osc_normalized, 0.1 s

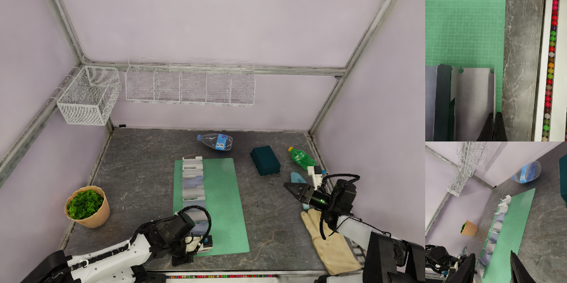R 337 -210 177, 50 85 -15, 41 -38 -83, 40. L 109 125 33, 9 -48 -87, -98 -19 0, 1. Camera -95 85 881, 66 1 -75, 7 -100 6

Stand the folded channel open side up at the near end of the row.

[0.000, 0.000, 0.000, 0.000, 0.000, 0.000, 0.13, 0.007, 0.003, -0.005, 0.000, 0.000, 0.000, 1.00]
